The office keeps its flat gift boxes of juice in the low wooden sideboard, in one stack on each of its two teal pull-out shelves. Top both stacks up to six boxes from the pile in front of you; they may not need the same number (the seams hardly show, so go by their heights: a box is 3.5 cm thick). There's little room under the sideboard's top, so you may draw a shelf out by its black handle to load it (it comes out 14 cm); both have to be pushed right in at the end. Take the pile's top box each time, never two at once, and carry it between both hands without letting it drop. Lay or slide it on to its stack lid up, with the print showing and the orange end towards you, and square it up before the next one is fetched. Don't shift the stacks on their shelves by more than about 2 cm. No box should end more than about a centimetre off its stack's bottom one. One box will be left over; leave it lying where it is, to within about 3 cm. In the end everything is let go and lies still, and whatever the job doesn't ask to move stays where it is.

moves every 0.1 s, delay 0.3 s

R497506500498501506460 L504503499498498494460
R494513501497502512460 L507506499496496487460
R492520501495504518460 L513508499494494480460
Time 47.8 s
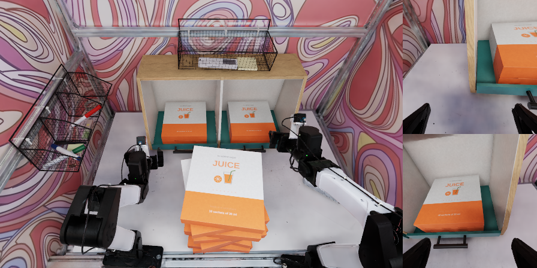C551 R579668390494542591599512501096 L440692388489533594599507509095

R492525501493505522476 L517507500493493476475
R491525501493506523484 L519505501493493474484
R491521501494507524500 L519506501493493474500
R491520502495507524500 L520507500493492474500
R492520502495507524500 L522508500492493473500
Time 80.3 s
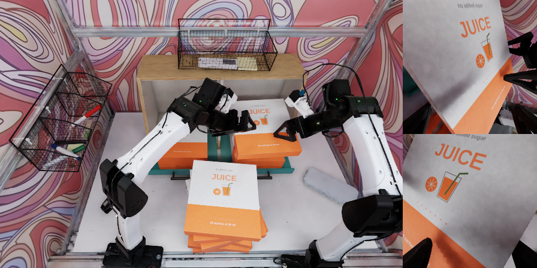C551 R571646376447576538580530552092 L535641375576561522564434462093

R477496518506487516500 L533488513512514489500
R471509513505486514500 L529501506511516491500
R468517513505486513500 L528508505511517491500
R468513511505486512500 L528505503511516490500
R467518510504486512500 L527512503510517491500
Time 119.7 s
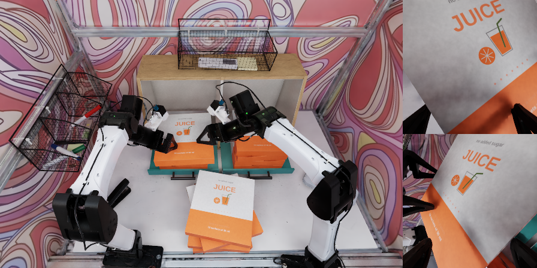C551 R501657376424563514559558556092 L465661376548581534583472452093

R472482528511493514500 L528488535507512483500
R474490524510492513500 L529495534508512484500
R475489514509491513500 L530495526508511485500
R476496506507490511500 L528502516506510486500
R477501499505490510500 L526508507504510487500
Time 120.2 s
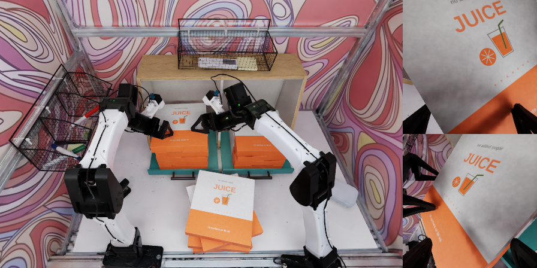C551 R497659390423561520560557556092 L461663390548581535583472451093

R478503494503490509500 L525510501501509487500
R478509492500491508500 L525512496498508487500
R485513495497495504500 L520509495495504489500
R491516497494499501500 L515513492491501490500
R505515500491504500500 L501512496490496493500
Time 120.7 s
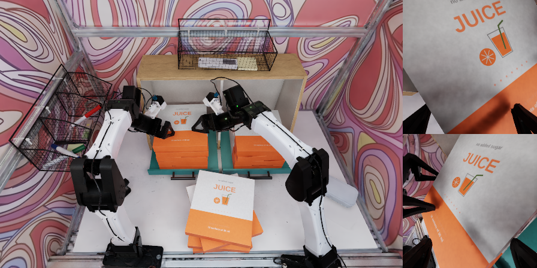C551 R498666393424562519560558555092 L461669394548580535582472450093

R516514504489508499500 L490513499489492494500
R520513505489509498500 L486512500489491495500
R515491505492507499500 L490487503494492495500
R508467504496506501500 L495463505499494496500
R501466503499504502500 L501466504500496496500
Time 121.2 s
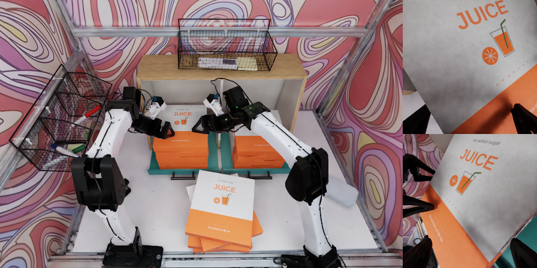C551 R499666393424563518562560551092 L460671394548581533584469455093

R501482500498503501500 L502483499497498496500
R502508498494502499500 L503506494492498496500
R502515498493502498500 L503511494492499496500
R500513500495502499500 L503509498494499496500
R500512501496502499500 L503508499495499496500
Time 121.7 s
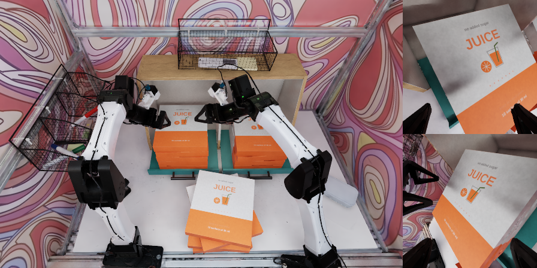C551 R501655395423561522562561549092 L458659396547580539585471457093

R500511502497501499500 L503506500496499496500
R500509502 L503503499498500496500
R500506502 L502500499499500497500
R500502501
hold
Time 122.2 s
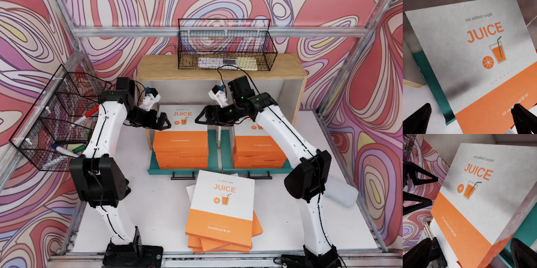C551 R501657394424562520563562546092 L458661395548580535585467460093

hold
hold
hold
hold
hold
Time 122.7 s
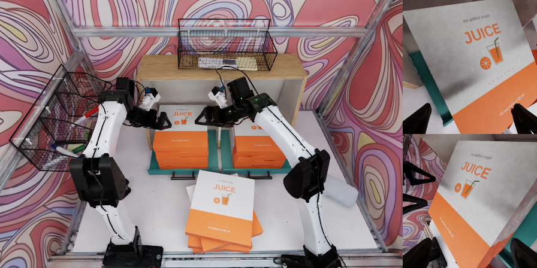C551 R501658394425563520564562545092 L459661395549579535585465460093

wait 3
R502494493502503499500 L502497487498501498500
R503489485503506498500 L504493475496503497500
R507483471505508497500 L508489463496504496500
R507464462509507499500 L511480456498505495500
R505454462512506501500 L512476457500505495500
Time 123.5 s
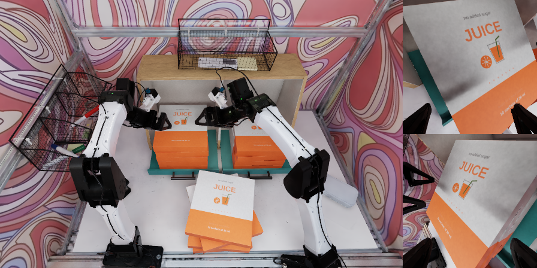C551 R502663394427566520567561542092 L459663393550580532584463461093

R507456464513506502500 L514478458500506495500
R511471465510507500500 L516485459499506495500
R513484462507507498500 L518489457498507495500
R514489462507507498500 L520491458498507494500
R516490461507507499500 L523491459499508494500
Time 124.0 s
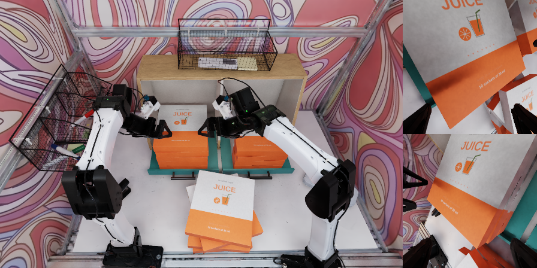C551 R506657378432568528572556540092 L462659379556579526581456461093

R518490462508507499500 L523492460499507493500
R513486476507506501500 L518492471500506495500
R513488477507506501500 L518494473500505494500
R515494475507506500500 L520496472499505494500
R520502465505506498500 L523499466498505494500
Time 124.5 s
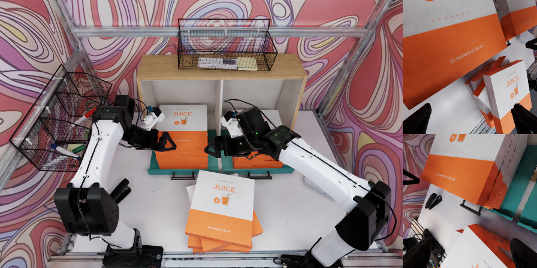C551 R513659361438571534578550537092 L468659365562576519575449459093

R515495474505505499500 L518495475500504495500
R515492476506506500500 L518495477501504494500
R517498475506507499500 L519498477500504494500
R522506466505507498500 L523502471499505493500
R518500475505506499500 L519498478500504494500
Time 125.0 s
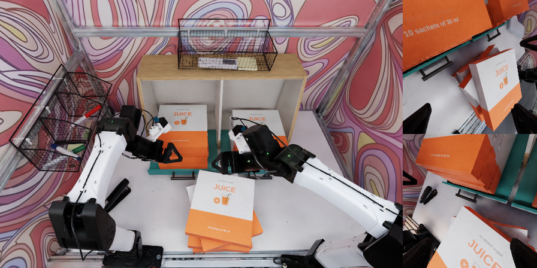C551 R518661351442571540581547535092 L474660355567573513571443458093

R519498478505507500500 L518497480501503494500
R520502476505508499500 L519499481501503494500
R524510468504508497500 L522504475500504493500
R520504476504507498500 L518500481501503494500
R522504479504508499500 L518501483502503494500
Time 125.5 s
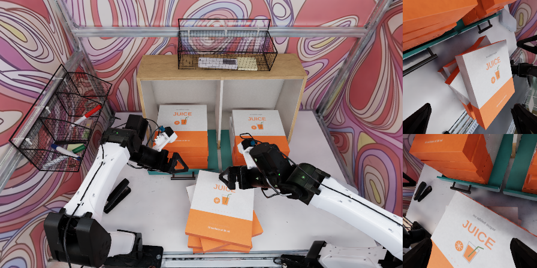C551 R525665339447572545585542531092 L480664346571570506566437458093

R524508477504510498500 L520504483502503494500
R526514471504509498500 L522508478501503494500
R522518470504508498500 L521512476500504495500
R518523474505507498500 L520514476500503496500
R513525478504507498500 L518515478500503496500
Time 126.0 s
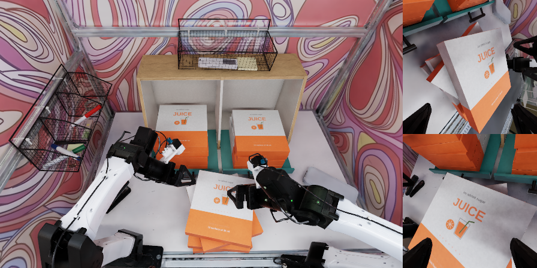C551 R532670326451572550587539529092 L487670336574567500561433458093

R506526484504506498500 L515516480501503497500
R501521491504505499500 L511514486502502498500
R497518495504505500500 L509511489503501499500
R497514498503504500500 L506510493503501500500
R498511500503503500500 L504508495503500500500
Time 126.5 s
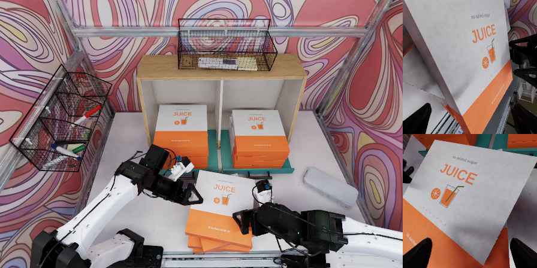C551 R535682315456573552590533529092 L493679325575565492557429458093

R500509501503503500500 L502508498503500501500
R503511500502502498500 L502505499503500501500
R502502500502501499500 L504495503506501499500
R500494500502501501500 L505486507508500497500
R500494500 L505486507508500497500
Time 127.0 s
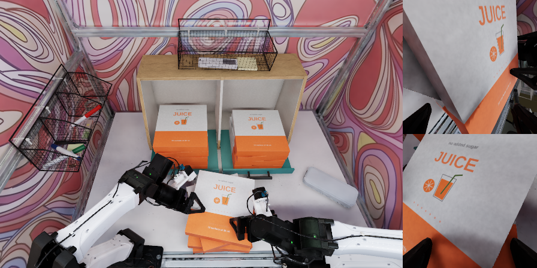C551 R533686314456571554590534528092 L493684321574566489557429460093

R501494500 L505486507508500497500
R501494500 L504488506507501498500
R501494500 L504489506507501498500
R501495500 L504489506507501498500
R501495500 L504489505507501498500
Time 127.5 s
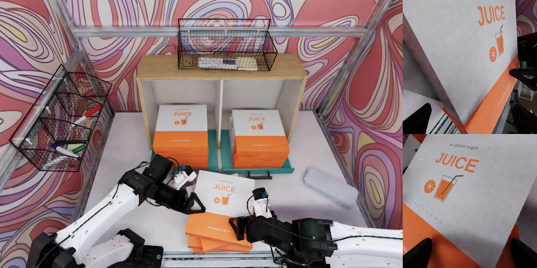C551 R533686314456571555590534527092 L494683321575565490557429459093

R501496500 L504490505506501498500
R501497500 L502493503505501499500
R501497501 L501498502
R501497501
R500497501
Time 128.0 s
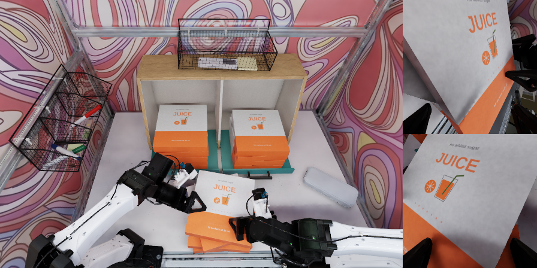C551 R533685314457571555590533528092 L495680323576565493555430456093

R500497501
R499498501
R499498501
R499498501
R499498501
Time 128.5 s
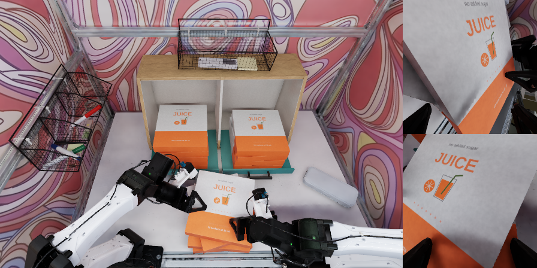C551 R533685314457571556591532527092 L495680323576565493556430455093

R499498500
R499499500
hold
hold
hold
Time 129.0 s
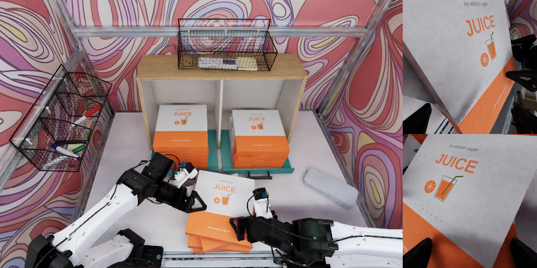C551 R533685314457571556590533527092 L495680323576565493555431454093

R487495498499497504500 L506497496500502497500
R475491496498494508500 L513494493501505495500
R468485496500492511500 L516488490502509490500
R465482496502491512500 L516484488502511487500
R471477497504491510500 L515478487502512486500
R476474498506491508500 L514472485502513486500
R478465498505492509500 L514465486501511487500
R479457499504492510500 L515457488500510487500
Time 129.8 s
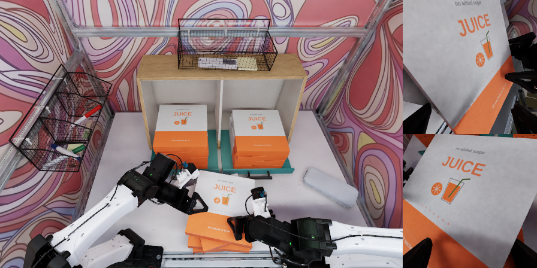C551 R531684314456570556590533529092 L496680322576565493554432451093

R481447501503491510500 L517447494500508488500
R482442502502489511500 L519442500500506488500
R482436505501487510500 L522435505500506488500
R481434506500484509500 L524432508500505489500
R480434511500481510500 L528434513501504488500
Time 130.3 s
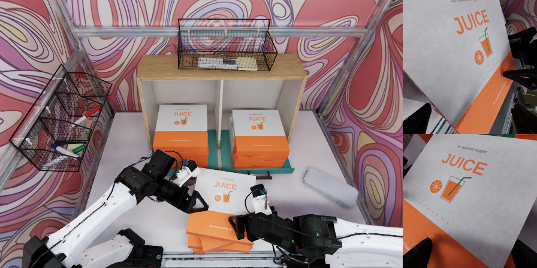C551 R532676315457571556590528533092 L497671322576564493552432448093

R479438514500479511500 L531438516503504488500
R478452518502478513500 L535453520504505487500
R477461520504476515500 L538463523505506487500
R478470522505476515500 L538474523505506488500
R479472525506475514500 L539476525506506488500
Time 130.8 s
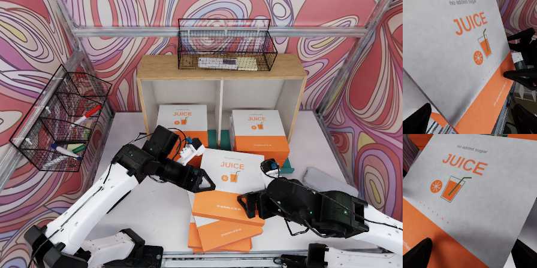C551 R538656325456571555589529535092 L503652331578563498552433447093

R481472526507475514500 L540475527507505488500
R484473527507474514500 L542475529507504488500
R486475528507474514500 L544475530508504488500
R487475528507473514500 L545475531508504488500
R481475518508474514500 L539475523507504488500
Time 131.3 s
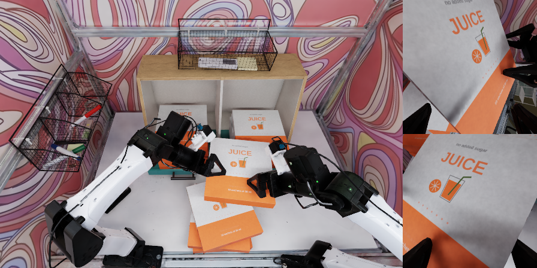C551 R547657337455575549588529537092 L511652342577564499554434448093

R482476517508475514500 L539476523507504488500
R484478519507475514500 L541476523508504488500
R483477517506477514500 L540475522508504488500
R485479520506478514500 L542476525508504488500
R486480520506477515500 L543477526508503488500
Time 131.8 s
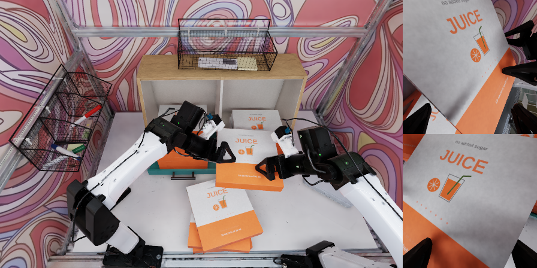C551 R555657350452575545586529542092 L519652352576565502556436448093

R484479515505478515500 L541476521508504488500
R485481518505479516500 L543477523508504488500
R486481519504480516500 L544477525508504488500
R483480514504481516500 L542477522508504488500
R483482517504481516500 L543479523508504488500
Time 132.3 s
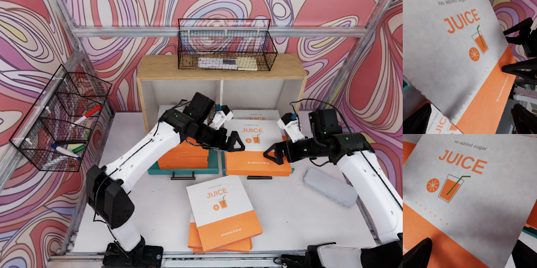C551 R562657362451576543584529545092 L526652362576565507558437448093

R484483517504482517500 L545479524508504488500
R482482514504483517500 L543477521508505487500
R482483518504484517500 L542479525508504487500
R482482520503484517500 L540479527508504487500
R481481520504485517500 L539477528509504486500
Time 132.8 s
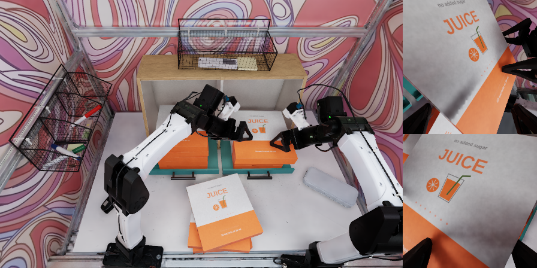C551 R570657375449575543583529547092 L534651374576564512559439447093

R475485524505485517500 L534482528508506486500
R469489524506484517500 L528485528508506486500
R467489531507484516500 L526486532508507485500
R468502524506484515500 L524498524507508487500
R469514516504485513500 L523509517506510488500
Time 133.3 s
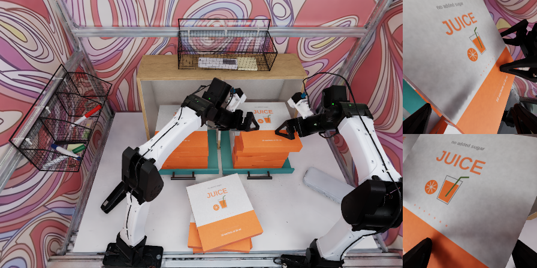C551 R576657387450575543583528548092 L540651385577561516559439447093

R469515504503486513500 L522510507505510490500
R470517498501487512500 L521513501504510491500
R470519495500487511500 L520515500503510492500
R470517494498488512500 L519514498501509493500
R470515492496490512500 L518511498499508493500
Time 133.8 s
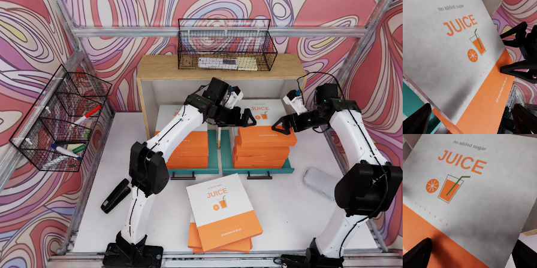C551 R576665395449574543582528550092 L540659393577561518560439448093

R475512491493493511500 L512513500496504496500
R481513489490496510500 L505518501493500499500
R495513493489501509500 L492516505491496501500
R507513496489505507500 L481515508489492502500
R512513497489507506500 L477515508489491503500
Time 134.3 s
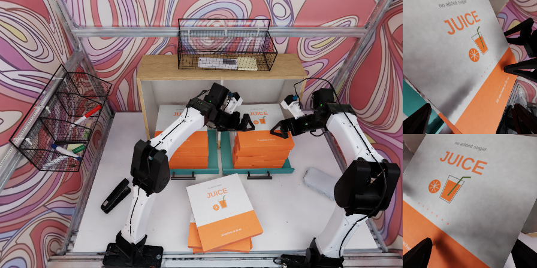C551 R576669396448575541582529550092 L540665394576563515561439449093

R508489498493506506500 L482493507491492501500
R505464500497504505500 L489468506494493499500
R499467500498502505500 L495465504497495498500
R497485495496500505500 L497482503497497499500
R496511490491500506500 L495514499492497503500
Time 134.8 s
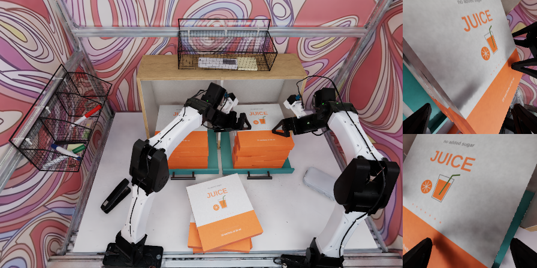C551 R579665397449575542584532544092 L537662395575564516564437456093

R496517490490500506500 L495523499490498504500
R497516492492499505500 L496520501492498503500
R497515493492499505500 L497519502493498503500
R497514494493499505500 L497516503494498502500
R497510497495499504500 L497512503496498501500
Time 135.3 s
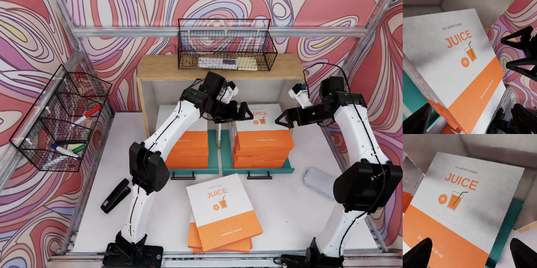C551 R579658397450574544584531544092 L537653395577562519562436455093

R498504498498499503500 L498505502
R498499499 L498501502
R499497500 L500496501
R500498500 L501496501
R500497501 L501496501
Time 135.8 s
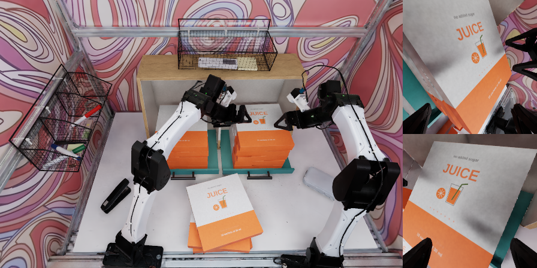C551 R578662396446575539583537543092 L536659396574565516565435461093

R501497501 L501496501
R501497501 L501496500
R501497501 L501497500
R501498501 L500497500
R500498501 L500497499
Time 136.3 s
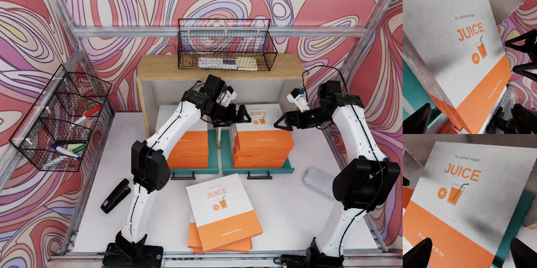C551 R578662396446575539582538543092 L536658396575564517565435461093

R500498501 L500497499
R499494491500499500500 L497496494502498501500
R498491481499498501500 L493494490504496502500
R493488467499497502500 L487492477505493504500
R487484456499496502500 L484482470509491504500
R487484462500496502500 L488476475510493502500
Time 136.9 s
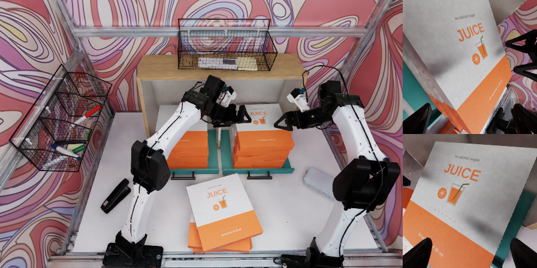C551 R578662395446575538582538542092 L535662395574566516566435462093

R484485464500495502500 L490478474511493501500
R481492464499494503500 L488488474509492502500
R478498461497494503500 L484500469506491504500
R474498460497493504500 L484498467506492504500
R473496461499492504500 L484496468508491504500
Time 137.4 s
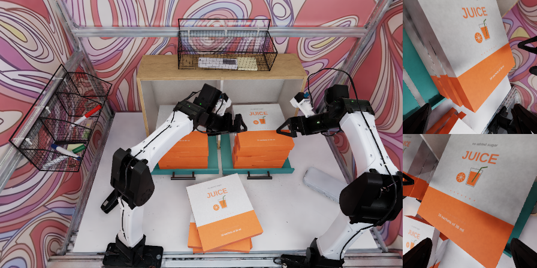C551 R576658382443574536580541543092 L528659382569568525572440464093

R474498462499493505500 L482497468508491504500
R475504464498493505500 L481499467507490504500
R475508467498493506500 L480502468507490504500
R475510471498493506500 L479504469506490504500
R475512472498493506500 L478506470506490504500
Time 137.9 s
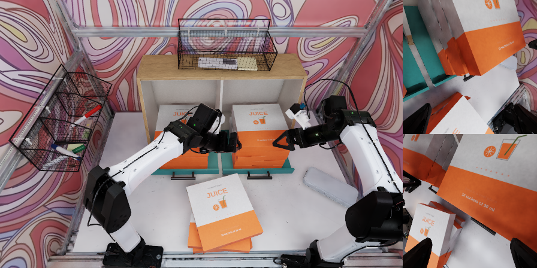C551 R568658367438572529575546547092 L522662365563571531577446467093

R475512474499493506500 L478507470506489504500
R476512474499493506500 L478508470506489505500
R476512474499494507500 L477509471506489505500
R477513475499494507500 L475509472506488505500
R477514475499494507500 L473511473506488505500
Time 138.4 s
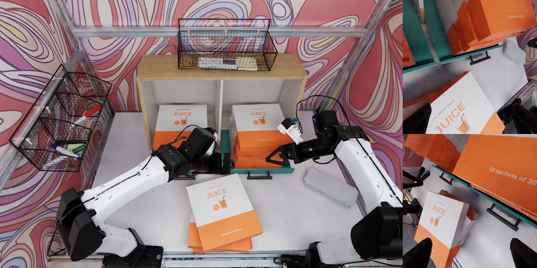C551 R560665356431570521568553551092 L514667349557573538582451471093

R477514476499494506500 L471513473506488505500
R476515476499494506500 L469515473506487506500
R477514477499495506500 L468517474505487506500
R477516477498495505500 L468518474505487506500
R477517476498495505500 L468519475506486505500
